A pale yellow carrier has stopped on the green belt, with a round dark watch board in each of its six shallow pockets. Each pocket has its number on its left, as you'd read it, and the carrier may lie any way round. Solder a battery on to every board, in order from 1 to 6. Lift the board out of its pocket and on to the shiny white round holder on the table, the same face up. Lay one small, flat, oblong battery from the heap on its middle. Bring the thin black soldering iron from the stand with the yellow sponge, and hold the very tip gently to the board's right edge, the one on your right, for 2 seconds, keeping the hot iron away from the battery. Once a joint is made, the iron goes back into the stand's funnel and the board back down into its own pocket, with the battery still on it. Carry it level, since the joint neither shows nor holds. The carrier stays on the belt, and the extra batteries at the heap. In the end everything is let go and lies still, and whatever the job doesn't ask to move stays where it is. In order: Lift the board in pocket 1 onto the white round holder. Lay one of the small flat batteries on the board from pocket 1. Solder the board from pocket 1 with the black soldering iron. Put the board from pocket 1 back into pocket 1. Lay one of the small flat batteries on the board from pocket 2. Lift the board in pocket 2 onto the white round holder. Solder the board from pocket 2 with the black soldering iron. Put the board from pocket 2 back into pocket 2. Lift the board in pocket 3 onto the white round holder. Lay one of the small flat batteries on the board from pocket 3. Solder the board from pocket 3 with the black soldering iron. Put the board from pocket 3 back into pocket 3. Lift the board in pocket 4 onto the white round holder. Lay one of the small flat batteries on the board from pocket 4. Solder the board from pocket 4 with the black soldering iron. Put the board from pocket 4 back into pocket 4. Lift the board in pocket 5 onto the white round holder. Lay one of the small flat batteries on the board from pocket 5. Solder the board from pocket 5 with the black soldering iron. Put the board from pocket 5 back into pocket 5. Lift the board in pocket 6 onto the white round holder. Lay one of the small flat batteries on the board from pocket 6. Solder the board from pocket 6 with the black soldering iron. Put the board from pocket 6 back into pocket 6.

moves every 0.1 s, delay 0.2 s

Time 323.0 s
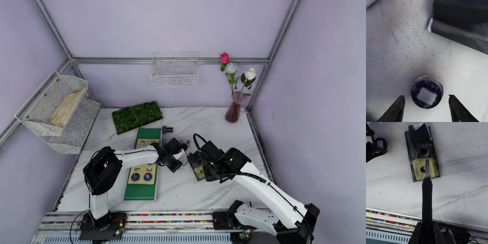C551 R533680323497596527598497521012 L490719353524594522566500425057

R493507507 L499506501
R493505505 L499505502
R493506504498499501490 L499507502
R493507504497500502490 L499508503
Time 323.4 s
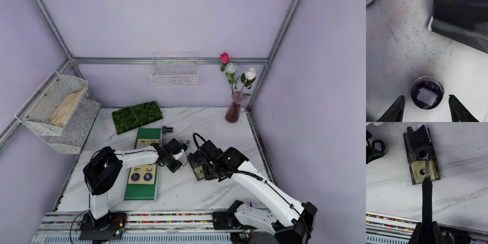C551 R533682325498596528598497521012 L490720353524594522566500425057

R494506503497500502490 L498508502
R494505501497500502490 L498506502
R495502499498499502490 L499503502
R495502498498499502490 L500501502
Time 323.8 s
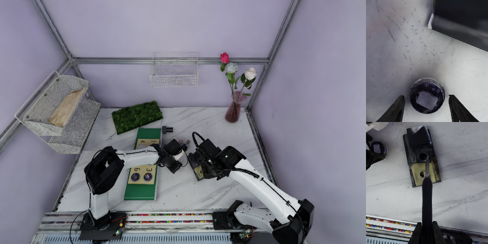C551 R532683327498596527598497520012 L490722353524594522566500425057

R496502498 L500501502
R496502498
R497502498
R498501499
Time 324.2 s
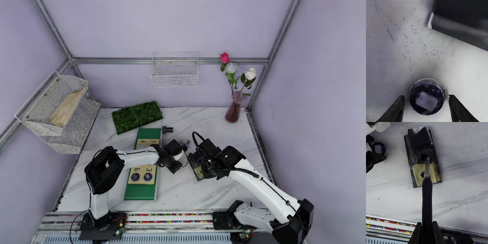C551 R532683327497596527598498520012 L490722353524594522566501425057

hold
hold
hold
hold
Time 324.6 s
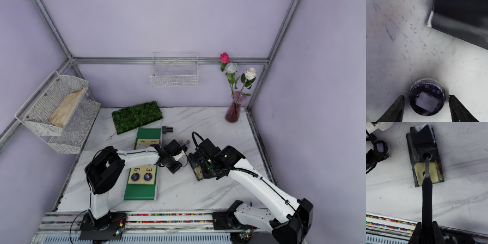C551 R531684327496597525598499521012 L490723353524595522566501425057

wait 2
L501499500499500499480
L501499500499500499480
L501499500500500500488
L501499500500500500494
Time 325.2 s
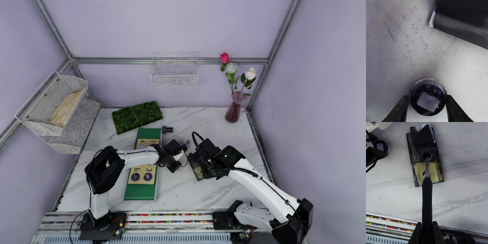C551 R531684327496597525598499521012 L490723353524595522566501425046

L501499500500501500494
L501499500500501500494
L501499500500501500504
hold
hold
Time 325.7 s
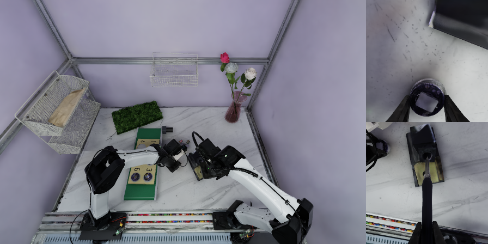C551 R531684327496597525598499521012 L490723353524595522566500425043

hold
L500491500500500499500
L501482500501500499500
R499501502 L499468502502499498500
R498503504 L497455503503499497500
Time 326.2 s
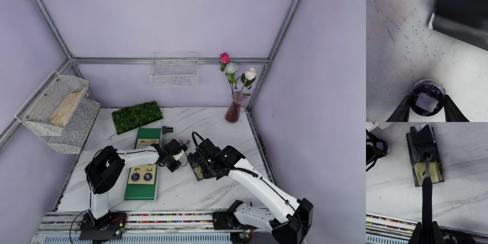C551 R531684327496597525598499521012 L490722353524595522566500424043

R498503505 L496454502503498497500
R497505507 L486455506503495497500
R497507508501499501490 L475461509502492498500
R497508508 L462469512500489499500
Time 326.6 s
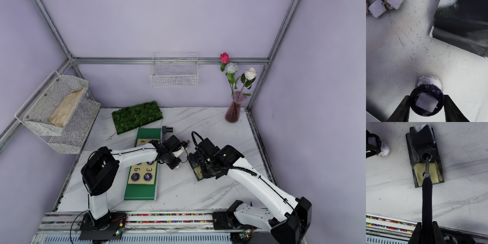C551 R531684328496597525598499521012 L490713354526594523566500425043

R497508507 L458471514500488499500
R496508506 L458472513500488499500
R496507505 L459477512500488499500
R496508505 L458482512501487499500
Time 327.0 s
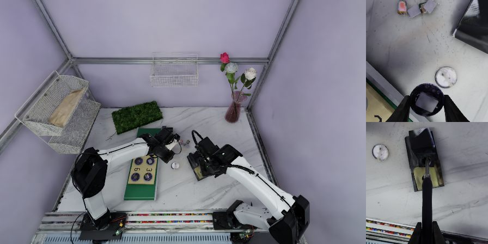C551 R531686330496597526598498521012 L480706360523594526573501432043

R496508506 L457485513501487499500
R497508505 L468489506501490499500
R497508505 L467493505500490500500
R497507504 L465495505499490500500
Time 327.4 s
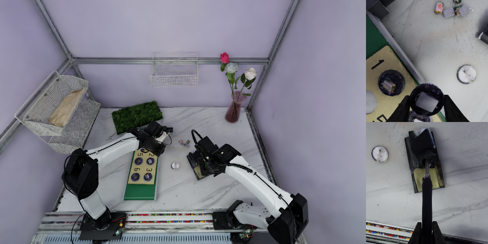C551 R530688332496597526598498521012 L467701367520593530582501443043

R496507505 L459495508499488500500
R496506504 L466495506500490500500
R496506504 L467494505500490499500
R497507505501500501490 L466494505501490499500
